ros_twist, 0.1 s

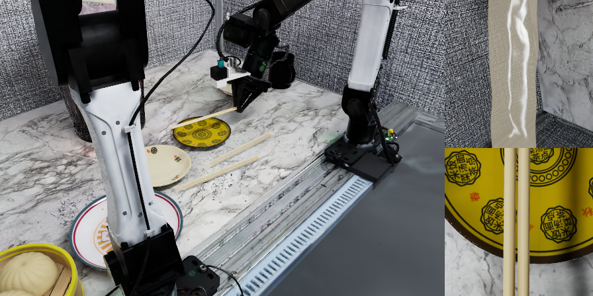R 277 -181 61, 8 40 -91, 97 -25 -2, 9. L 411 236 392, 71 -2 -70, -69 15 -71, 14. Camera -282 464 516, 57 -60 -57, -72 -69 0

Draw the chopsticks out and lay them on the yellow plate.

right_twist: {linear: {x: 0.003, y: 0.001, z: 0.002}, angular: {x: 0.00, y: 0.00, z: 0.00}}
right_gripper: {position: 0.000}
left_twist: {linear: {x: 0.190, y: -0.067, z: -0.030}, angular: {x: 0.97, y: -0.23, z: 0.01}}
left_gripper: {position: 0.008}
